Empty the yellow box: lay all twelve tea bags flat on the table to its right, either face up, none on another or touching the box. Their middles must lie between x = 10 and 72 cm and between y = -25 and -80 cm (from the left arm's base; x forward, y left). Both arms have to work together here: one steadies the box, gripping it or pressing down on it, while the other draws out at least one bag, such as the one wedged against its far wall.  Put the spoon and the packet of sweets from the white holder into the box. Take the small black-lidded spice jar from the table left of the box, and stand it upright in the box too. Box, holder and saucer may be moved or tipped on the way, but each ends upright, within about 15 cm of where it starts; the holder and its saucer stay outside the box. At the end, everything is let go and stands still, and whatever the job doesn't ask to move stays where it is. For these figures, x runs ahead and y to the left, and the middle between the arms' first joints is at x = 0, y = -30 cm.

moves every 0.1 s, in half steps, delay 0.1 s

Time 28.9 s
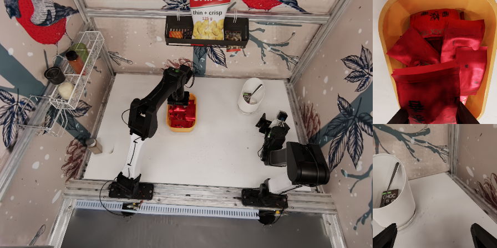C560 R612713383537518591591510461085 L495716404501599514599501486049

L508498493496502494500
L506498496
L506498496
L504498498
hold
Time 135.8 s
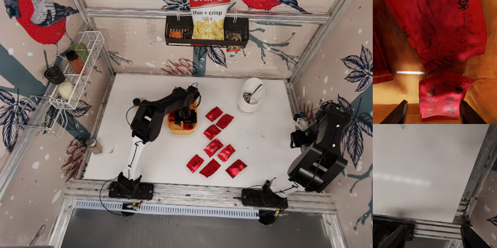C560 R631706341504600499600496509061 L505739389507600501600493498059

L508514495502506500495
L506512494502504500495
L503512492500504502495
L503512490500504502495
L503508492500504502495
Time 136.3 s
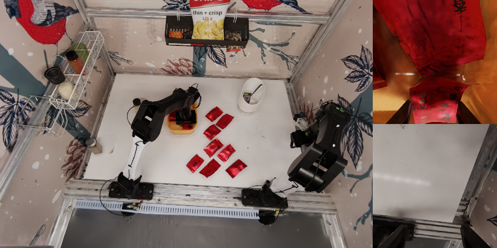C560 R631706341504600499600496509061 L506740389507600502600493498050

L502504494500504500495
L500502498500502500495
L498500500500502500495
L498500500500502500495
L498500500500500500495
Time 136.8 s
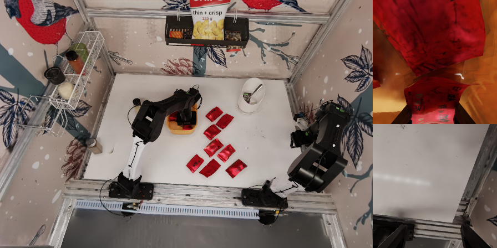C560 R631706341504600499600496509061 L506741388508600501600492496043

L498500500500500500495
L498500500500500500495
L496476500500500502508
L494454498
L490420501500500504500
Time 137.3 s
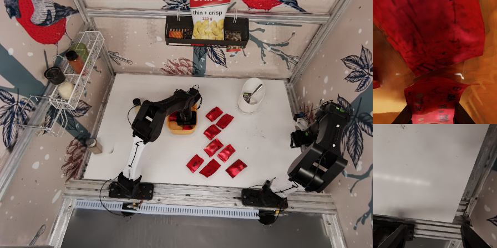C560 R631706341504600499600496509061 L506741387507600501600493496043

L488388505503500508500
L489366509505500510500
L482364505505500512500
L476386494501498512500
L473412486499498514500
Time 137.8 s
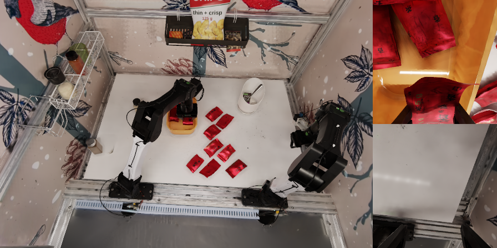C560 R631706341504600499600496509061 L506722390504600503600496495043

L477446483497498512500
L483466487499500508500
L489480491
L494484496
L496484498
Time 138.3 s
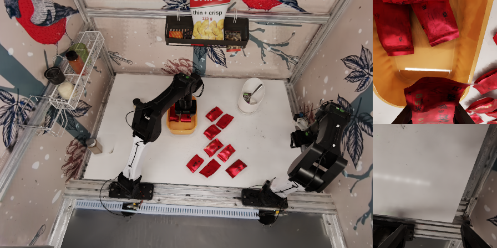C560 R631706341504600499600496509061 L504717389500600501600500495043

L498484500
L500484502
L502484502
L502488502
L500492502
